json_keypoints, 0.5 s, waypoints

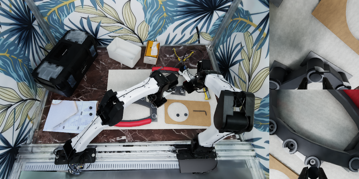R 352 -302 76, 35 22 -91, 52 -85 -1, 16. L 259 -118 60, 1 -1 -100, -84 -54 -1, 24. Camera -114 6 887, 49 -1 -87, -4 -100 -1
{"right": {"points": [309.9, -328.9, 185.8, 342.1, -286.9, 76.6, 361.2, -317.9, 76.3]}, "left": {"points": [256.9, -117.0, 180.0, 240.2, -129.9, 59.9, 277.0, -106.6, 60.1]}}

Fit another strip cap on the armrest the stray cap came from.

{"right": {"points": [309.7, -328.6, 185.3, 345.4, -292.0, 76.1, 356.6, -310.1, 75.8]}, "left": {"points": [256.4, -115.1, 178.5, 238.0, -127.0, 58.6, 273.7, -104.0, 58.3]}}
